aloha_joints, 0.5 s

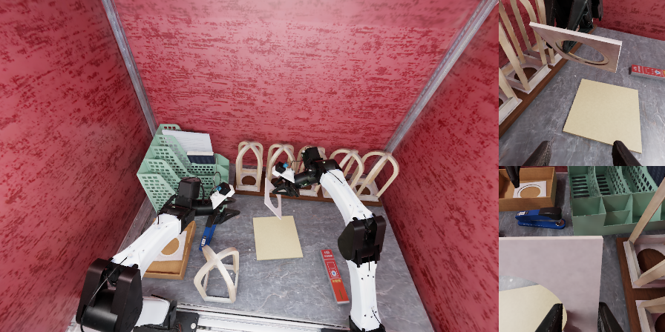R joints 17 132 131 -67 -52 -62, 452 -30 199, -1 81 -58, 100 0 -1, 26. L joints -8 80 54 -12 52 30, 339 125 212, 37 -85 -38, -91 -41 2, 48. Camera -78 53 872, 69 4 -72, 9 -100 3
[-0.139, 1.393, 0.941, -0.211, 0.914, 0.530, 0.54, 0.292, 2.309, 2.292, -1.165, -0.906, -1.077, 0.30]

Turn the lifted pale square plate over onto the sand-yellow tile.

[-0.138, 1.264, 0.887, -0.495, 0.494, 0.457, 0.55, 0.406, 2.427, 2.491, -1.500, -0.448, -1.128, 0.00]
